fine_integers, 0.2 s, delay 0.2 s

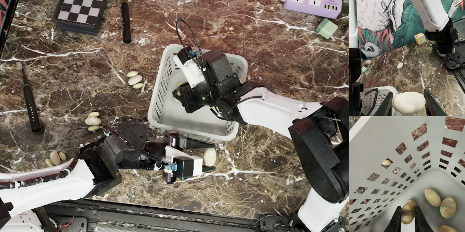R 346 -17 44, 33 61 -72, 56 -74 -36, 17. L 147 -73 167, 1 -98 -21, -92 7 -39, 41. Camera -10 -7 883, 33 0 -94, -1 -100 -1
34583,-1737,4357,-24192,-6347,-6932,1708,14685,-7292,16718,11183,-16838,13785,4054

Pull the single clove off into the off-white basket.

34368,-2099,5091,-24329,-6429,-6947,2948,13314,-14247,15440,12690,-16731,12946,0
